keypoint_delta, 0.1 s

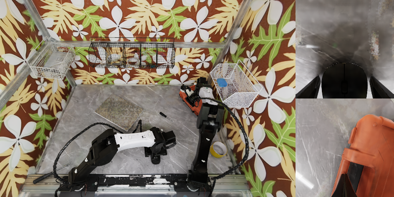R 309 824 650, -20 91 37, 73 -12 68, 0. L 50 869 275, 1 100 0, 100 -1 10, 81. Camera 882, 1 78 63, 100 -1 0

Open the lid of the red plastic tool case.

L501499496490502498499498499
